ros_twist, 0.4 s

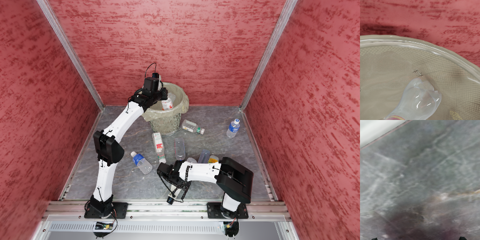R 130 -72 26, 14 -7 -99, 45 89 0, 58. L 572 32 301, 83 -30 -46, -21 -95 25, 30. Camera -126 -60 885, 64 -1 -77, 0 -100 1

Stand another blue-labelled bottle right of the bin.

right_twist: {linear: {x: 0.001, y: -0.001, z: 0.000}, angular: {x: -0.01, y: -0.01, z: 0.00}}
right_gripper: {position: 0.015}
left_twist: {linear: {x: 0.020, y: -0.010, z: -0.071}, angular: {x: 0.05, y: 0.09, z: 0.00}}
left_gripper: {position: 0.017}
